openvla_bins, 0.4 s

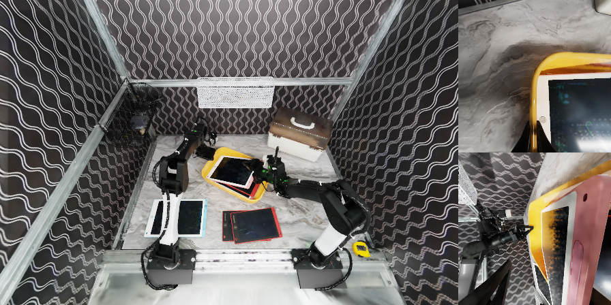R 91 77 915, -68 -24 69, 35 73 59, 71. L -102 35 1044, 32 46 83, 85 25 -47, 9. Camera 897, -1 -63 -77

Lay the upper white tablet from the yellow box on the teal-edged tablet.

127 126 127 129 127 128 78 128 128 128 128 128 128 0
